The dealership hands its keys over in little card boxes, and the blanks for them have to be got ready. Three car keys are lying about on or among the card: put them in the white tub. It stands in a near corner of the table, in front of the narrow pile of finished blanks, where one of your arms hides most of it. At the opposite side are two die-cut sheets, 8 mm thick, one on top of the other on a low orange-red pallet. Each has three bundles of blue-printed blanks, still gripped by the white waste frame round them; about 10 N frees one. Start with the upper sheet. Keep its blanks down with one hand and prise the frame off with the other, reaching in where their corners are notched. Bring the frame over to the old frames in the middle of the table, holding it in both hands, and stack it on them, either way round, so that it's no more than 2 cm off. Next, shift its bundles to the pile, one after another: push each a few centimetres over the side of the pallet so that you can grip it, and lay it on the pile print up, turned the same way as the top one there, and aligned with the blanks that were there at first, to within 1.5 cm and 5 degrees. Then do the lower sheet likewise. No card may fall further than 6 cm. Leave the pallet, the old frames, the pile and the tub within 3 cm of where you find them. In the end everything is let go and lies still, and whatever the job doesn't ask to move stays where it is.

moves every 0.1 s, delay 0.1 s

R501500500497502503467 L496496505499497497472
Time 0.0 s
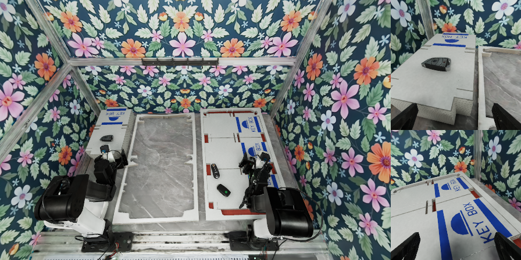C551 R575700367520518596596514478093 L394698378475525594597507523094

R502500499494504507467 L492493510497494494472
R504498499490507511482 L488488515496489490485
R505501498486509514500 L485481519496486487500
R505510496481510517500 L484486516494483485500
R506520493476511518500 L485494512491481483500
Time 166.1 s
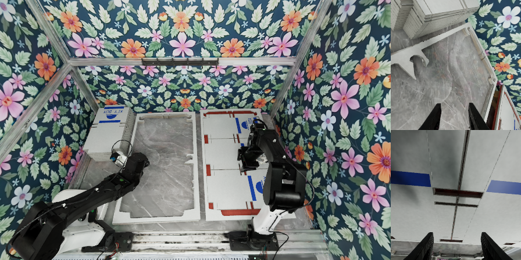C551 R553705355470595500513504401059 L432694365488556582555435552035

L533516490485511518500
L533515491485511518500
L532515490485512518500
L532515490486512518500
L532516489486512519500
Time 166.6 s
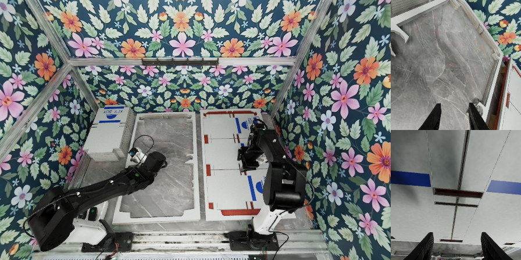C551 R553705355470595500513504401059 L451695365495563577572448547035

L533517488485513519500
L532517489485513519500
L531517488485514519500
R492503500 L532519487485514519500
R483507500 L533520486484515519500
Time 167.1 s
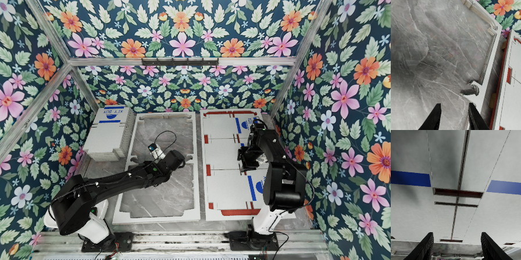C551 R552705355470595500513504401059 L470695365499570571585463538035

R472511499 L534521486484515519500
R466516497 L532521485484515519500
R468516496499503500500 L531522485484516519500
R472514499499504500500 L530524484484516520500
R485510500500505500500 L530525484484516520500
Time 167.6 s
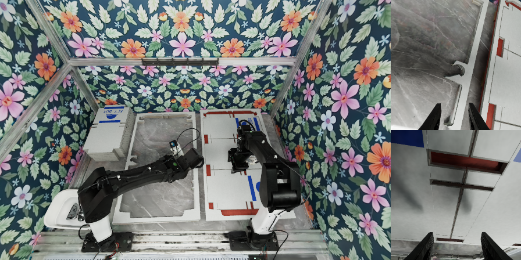C551 R539708354470595500517505402059 L490696364503577563594476524035

R494507500499504500500 L527526484484515520500
R501506498499504500500 L514524485486512518500
R502505497498503500500 L508523485487510517500
R502505496 L505522486488509517500
R502505496 L507521487489509516500
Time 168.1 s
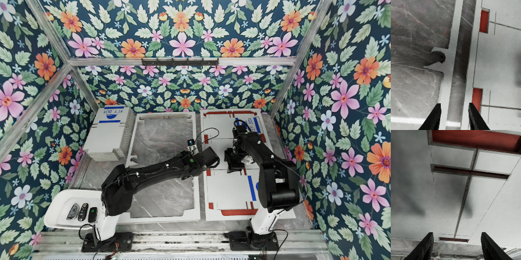C551 R537709355469595501514506401059 L503698363504582556598487513035

R502505496 L505523486490508515500
R502503497 L497523486491506514500
R501502498 L495521488491505513500
L495520490492504513500
L497519491492504512500
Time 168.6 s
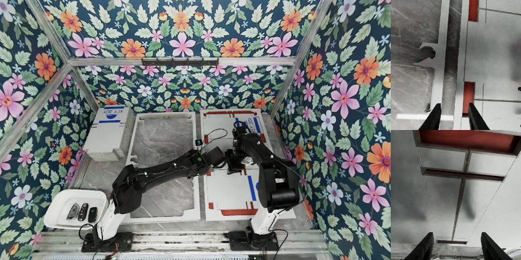C551 R537710354470595500513504401059 L509700362503585553600493506035

L497520490492505512500
L496521489492505512500
L497520490492505512500
L495520490493504512500
L492519490493503511500
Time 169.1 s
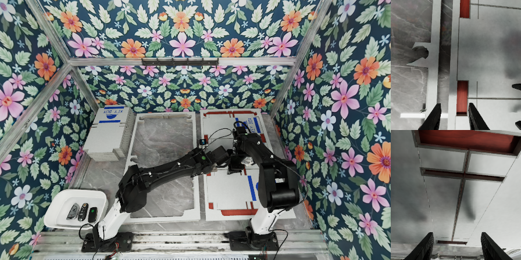C551 R537710354470595500513504401059 L513700362503586551600495502035

L489520490493502511500
L488519491494501510500
L489518492494501510500
L489519492494501510500
L490517492495501509500
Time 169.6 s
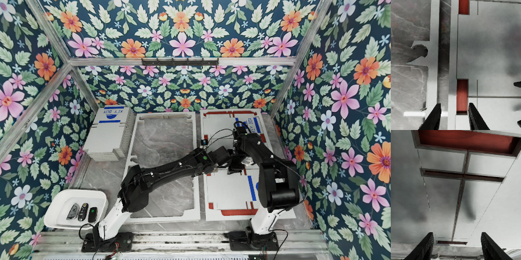C551 R537710354470595500513504401059 L512701361501587549600498501035

L491511493496501506500
L494504496498501503500
L497500498
L498500499
hold
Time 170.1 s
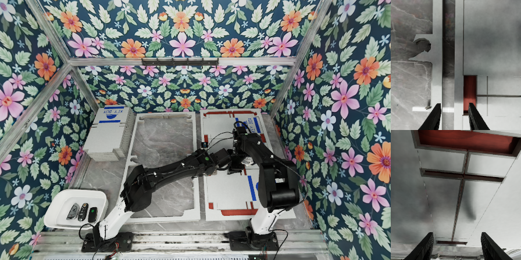C551 R537710354470595500513504401059 L511705360496589546600504500035

R500503500 L500504501
R500506500 L501509502
R500509501 L503513503
R500510502 L504515504
R500509502 L505514505
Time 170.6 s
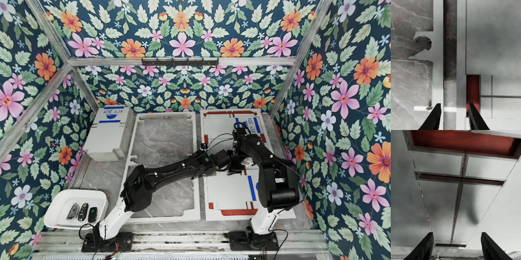C551 R538713354470595499513503401059 L510708359496589545600505500035

R499508502 L504515505
R499506502 L504516504
R499506502 L503516503
R499505502 L502514503
R499505502 L502514503
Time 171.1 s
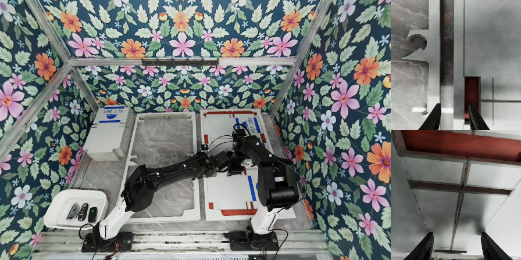C551 R538714354470595499513504401059 L511711360496589545600505500035

R499505501 L502515503
R500505501 L502513502
R500505500 L502511502
R500505500 L503508502
R499505500 L502507503
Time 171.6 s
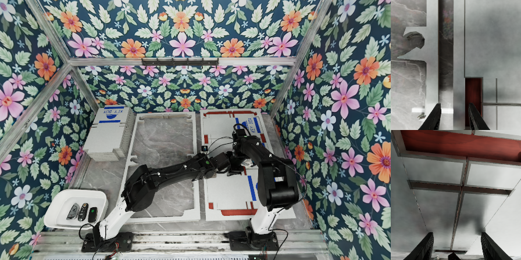C551 R538714354469595499513504401059 L511713360496589545600504499035

R499505500 L502507503
R499504500 L501506502
R499505500 L501503501
R500505500
R500505500
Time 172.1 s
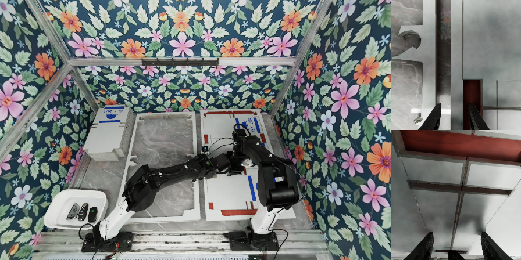C551 R538714354469595499513504401059 L512715360496589546600504499035

R499504500
R499504500
R499504500
R500504500
R500505500
R499505500 L500500500500500501464
R499505500 L499500500500500501464
R499505500 L499500500500500501485
R500504500 L500499501500500500488
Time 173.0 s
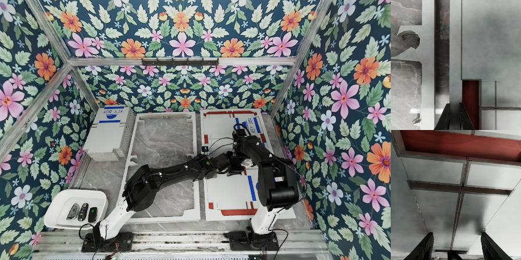C551 R538714354469595499513504401059 L512715360497589546600504499012

R500504500 L500500500500500500488
R499504500 L500499500500500500488
R499504500 L500497500
R499505500 L500494500
R500504500 L500490501
R500504500 L500486500
R499504500 L500482500
R499504500 L500478500
R499504500 L500474501
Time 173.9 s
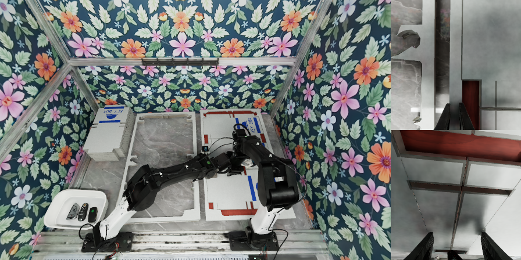C551 R538714354469595499513504401059 L512715360496589545600504500012

R500505500 L499470501
R500504500 L499468501
R500504500 L499466501
R499504500 L499467501
R499505500 L499468501503500498490
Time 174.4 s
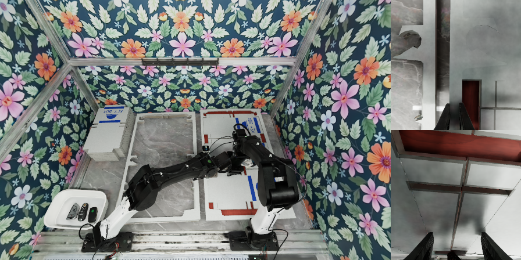C551 R538714354469595499513504401059 L512714360495590543600506500013

R499505500 L499468501503500498490
R500504500 L499468501503500498490
R500504500 L499468502503500498490
R500504500 L499469502503500498490
R500505500 L499471502503500498490
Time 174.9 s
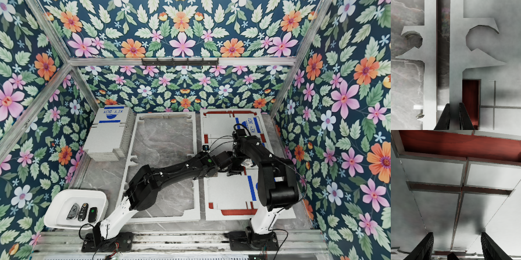C551 R537714354469595499513504401059 L512713360494590543600507500013

R500505501 L499476502503500497490
R500504501 L499482503504500497490
R500504501 L501487503504500497490
R501504501 L503494504503499497490
R501504501 L506499506503499497490
